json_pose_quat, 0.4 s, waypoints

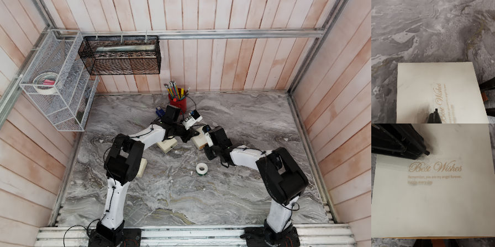R 387 -89 20, 53 28 -80, 48 -88 1, 25. L 447 -32 51, 19 -77 -61, -88 -40 24, 0. Camera -105 7 968, 56 1 -83, -1 -100 -2
{"right": {"position": [0.387, -0.089, 0.020], "rotation": [0.074, -0.918, -0.237, -0.309], "gripper": 0.025}, "left": {"position": [0.447, -0.032, 0.051], "rotation": [0.323, 0.781, -0.441, 0.303], "gripper": 0.000}}

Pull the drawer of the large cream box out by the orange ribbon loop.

{"right": {"position": [0.395, -0.087, 0.026], "rotation": [0.085, -0.912, -0.244, -0.318], "gripper": 0.016}, "left": {"position": [0.443, -0.026, 0.021], "rotation": [0.308, 0.802, -0.432, 0.273]}}
